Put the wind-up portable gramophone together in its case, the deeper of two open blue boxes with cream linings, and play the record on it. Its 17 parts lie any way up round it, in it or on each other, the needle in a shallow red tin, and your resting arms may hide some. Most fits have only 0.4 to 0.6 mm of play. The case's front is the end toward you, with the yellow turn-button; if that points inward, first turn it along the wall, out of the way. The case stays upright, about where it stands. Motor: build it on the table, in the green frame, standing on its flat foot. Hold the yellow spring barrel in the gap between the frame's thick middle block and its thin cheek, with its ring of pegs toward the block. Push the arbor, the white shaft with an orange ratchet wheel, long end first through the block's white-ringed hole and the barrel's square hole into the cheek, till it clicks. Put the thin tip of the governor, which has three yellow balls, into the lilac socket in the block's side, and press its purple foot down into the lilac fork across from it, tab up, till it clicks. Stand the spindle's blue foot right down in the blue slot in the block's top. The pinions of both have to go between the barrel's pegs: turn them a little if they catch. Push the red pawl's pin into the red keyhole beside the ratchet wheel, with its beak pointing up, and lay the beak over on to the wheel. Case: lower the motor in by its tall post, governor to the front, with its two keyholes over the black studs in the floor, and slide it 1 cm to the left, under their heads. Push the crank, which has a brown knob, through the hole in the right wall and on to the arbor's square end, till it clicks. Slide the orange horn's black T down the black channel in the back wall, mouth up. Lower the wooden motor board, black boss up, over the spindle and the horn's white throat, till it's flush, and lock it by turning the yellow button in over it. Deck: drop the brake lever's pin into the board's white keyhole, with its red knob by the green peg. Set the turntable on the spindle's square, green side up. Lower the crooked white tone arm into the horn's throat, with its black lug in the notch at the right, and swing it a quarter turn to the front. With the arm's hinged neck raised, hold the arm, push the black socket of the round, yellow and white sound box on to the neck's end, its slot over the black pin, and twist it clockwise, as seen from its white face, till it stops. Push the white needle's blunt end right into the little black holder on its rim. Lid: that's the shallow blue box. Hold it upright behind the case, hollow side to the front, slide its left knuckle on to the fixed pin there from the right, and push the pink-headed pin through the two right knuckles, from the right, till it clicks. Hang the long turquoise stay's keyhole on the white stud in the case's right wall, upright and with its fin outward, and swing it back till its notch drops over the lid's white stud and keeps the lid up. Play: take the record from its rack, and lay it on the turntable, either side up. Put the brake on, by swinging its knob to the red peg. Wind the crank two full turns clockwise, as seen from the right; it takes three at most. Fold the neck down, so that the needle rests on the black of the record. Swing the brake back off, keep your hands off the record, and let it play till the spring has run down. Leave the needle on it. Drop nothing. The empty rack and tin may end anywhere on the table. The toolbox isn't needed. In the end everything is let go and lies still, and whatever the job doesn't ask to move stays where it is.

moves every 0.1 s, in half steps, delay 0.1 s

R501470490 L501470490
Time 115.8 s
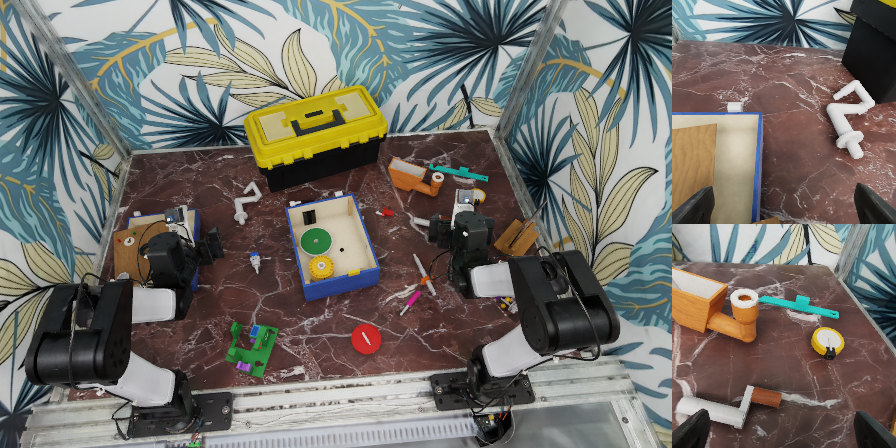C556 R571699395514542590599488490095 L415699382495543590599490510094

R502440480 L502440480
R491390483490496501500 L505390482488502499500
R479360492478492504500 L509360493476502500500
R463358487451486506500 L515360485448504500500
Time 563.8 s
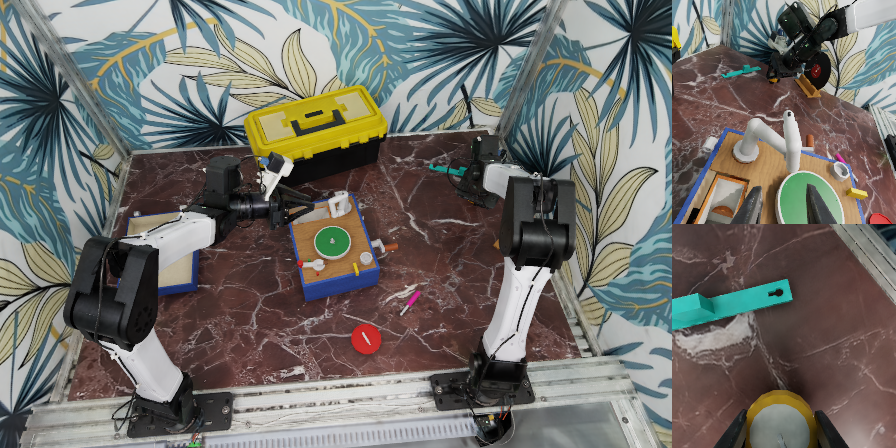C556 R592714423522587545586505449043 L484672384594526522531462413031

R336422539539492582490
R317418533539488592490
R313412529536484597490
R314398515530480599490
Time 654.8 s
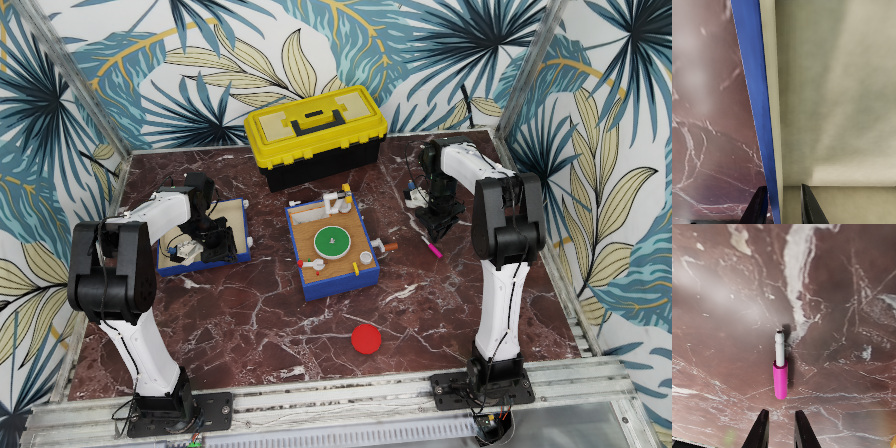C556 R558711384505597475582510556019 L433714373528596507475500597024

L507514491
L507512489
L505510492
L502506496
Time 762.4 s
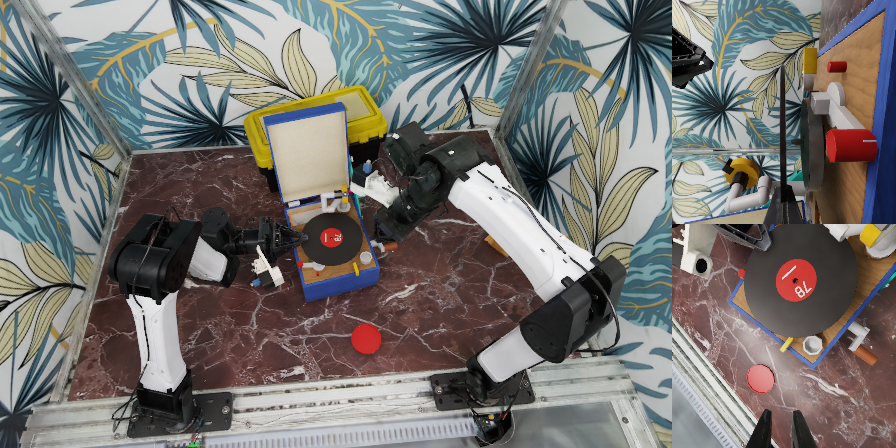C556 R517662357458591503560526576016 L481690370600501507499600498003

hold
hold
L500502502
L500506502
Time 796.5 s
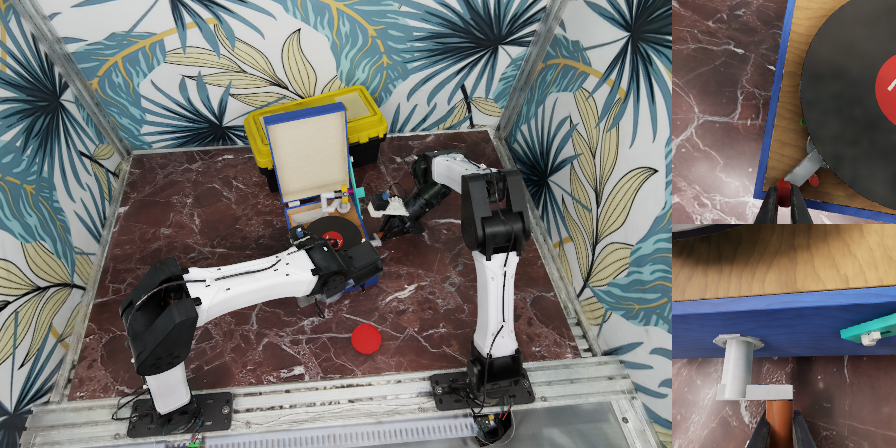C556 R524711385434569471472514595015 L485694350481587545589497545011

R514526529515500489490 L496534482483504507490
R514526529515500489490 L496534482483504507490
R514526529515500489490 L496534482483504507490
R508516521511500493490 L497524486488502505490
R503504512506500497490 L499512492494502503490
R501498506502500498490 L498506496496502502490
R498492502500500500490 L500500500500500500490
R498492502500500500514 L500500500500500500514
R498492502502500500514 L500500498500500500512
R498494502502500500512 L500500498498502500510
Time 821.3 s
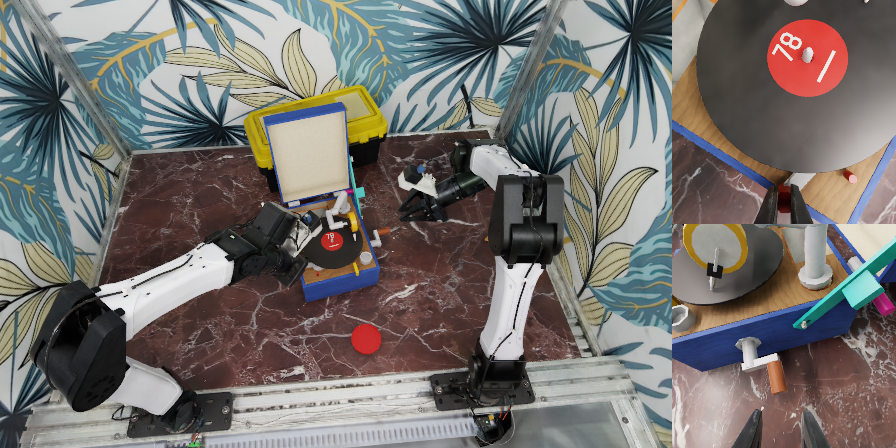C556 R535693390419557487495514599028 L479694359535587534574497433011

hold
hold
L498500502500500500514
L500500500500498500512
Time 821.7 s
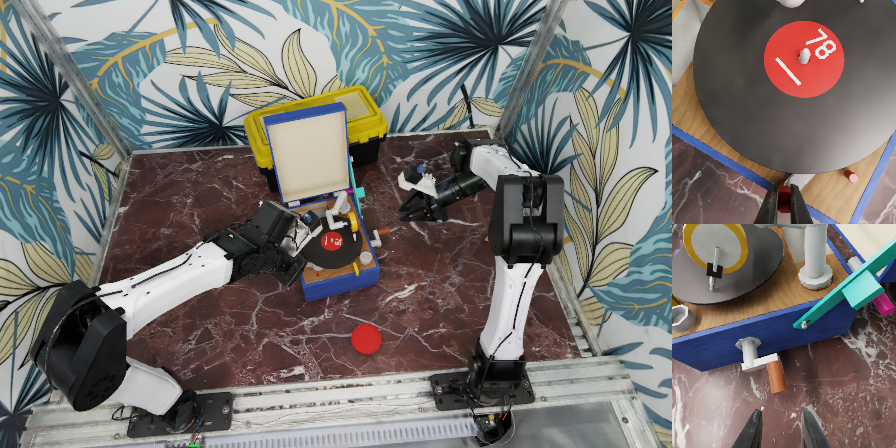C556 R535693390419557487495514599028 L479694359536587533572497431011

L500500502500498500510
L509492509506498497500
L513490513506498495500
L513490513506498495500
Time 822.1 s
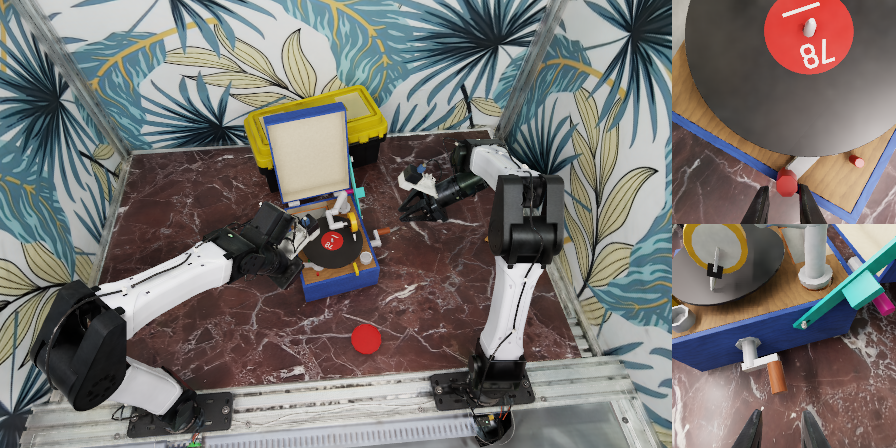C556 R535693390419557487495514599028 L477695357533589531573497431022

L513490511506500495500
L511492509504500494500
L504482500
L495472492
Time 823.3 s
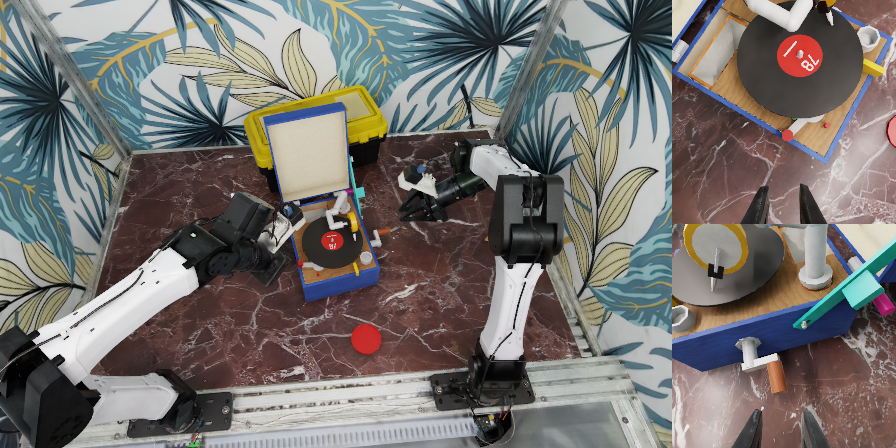C556 R535693390419557487495514599028 L472677352536586536573498432022

L485496485494498503500
L489494489
L491492493
L493492493
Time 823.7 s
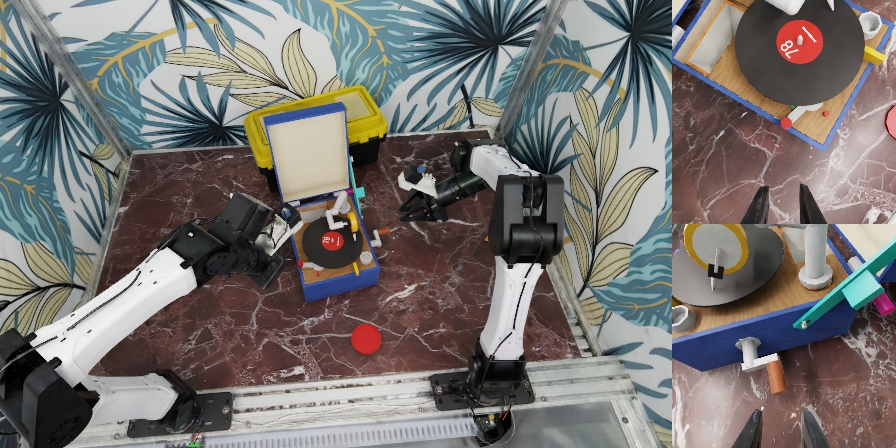C556 R535693390419557487495514599028 L471677350534588534574498432022

L492492495
L494492496
L496492498
L500496500
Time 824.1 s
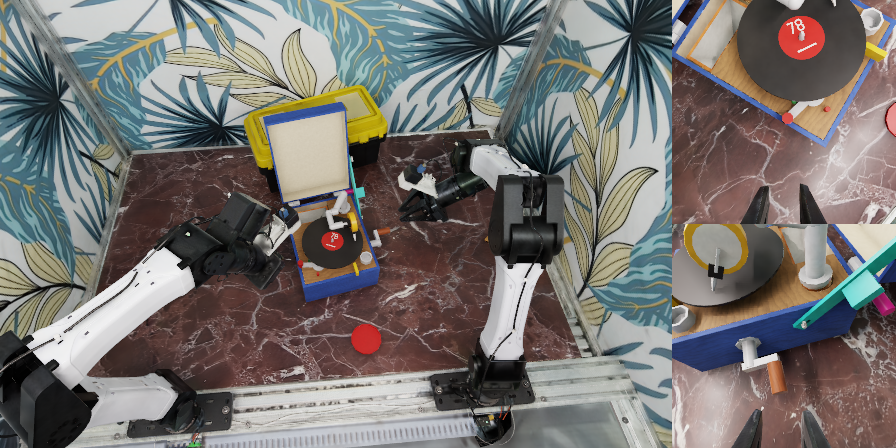C556 R535693390419557487495514599028 L470676350534588534574497433022

hold
hold
hold
hold
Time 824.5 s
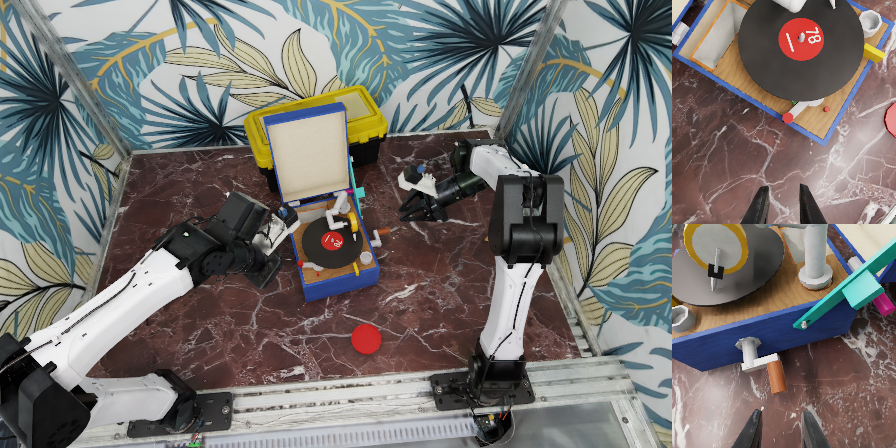C556 R535693390419557487495514599028 L470676350534588534574497433022

hold
hold
hold
hold
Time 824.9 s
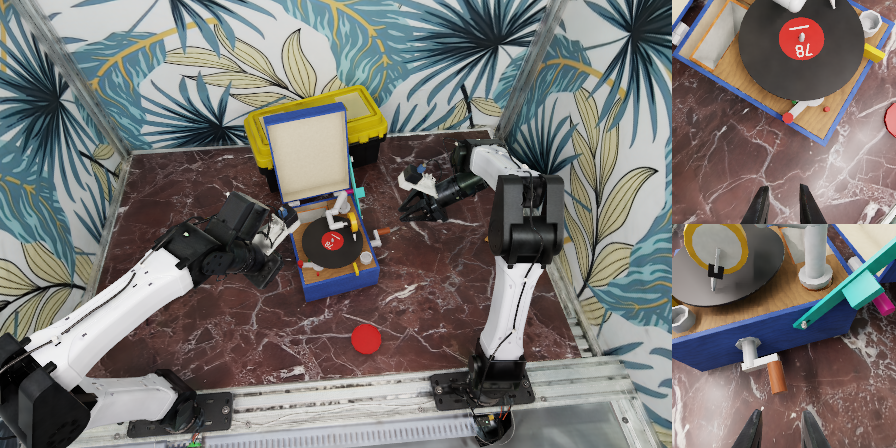C556 R535693390419557487495514599028 L470676350534588534574497433022

hold
hold
hold
hold
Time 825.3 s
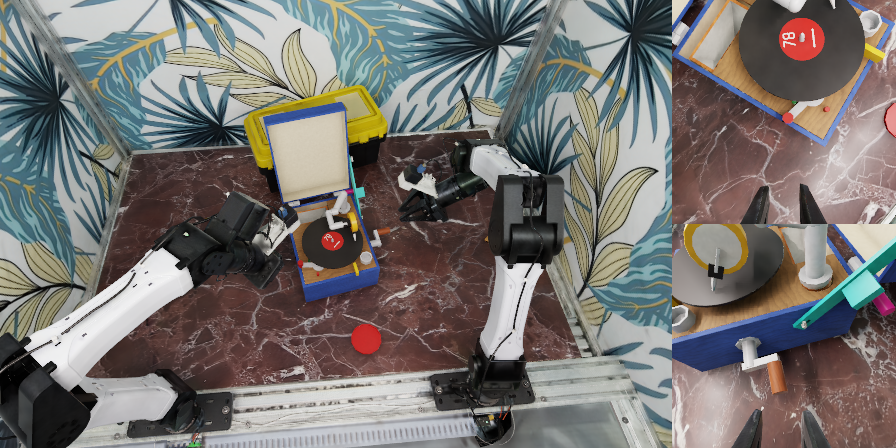C556 R535693390419557487495514599028 L470676350534588534574497433022

hold
hold
hold
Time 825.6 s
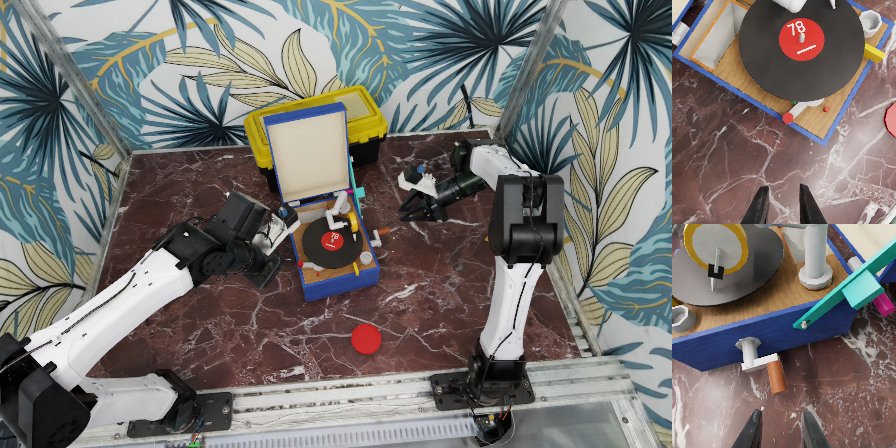C556 R535693390419557487495514599028 L470676350534588534574497433022

hold
hold
hold
hold
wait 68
done
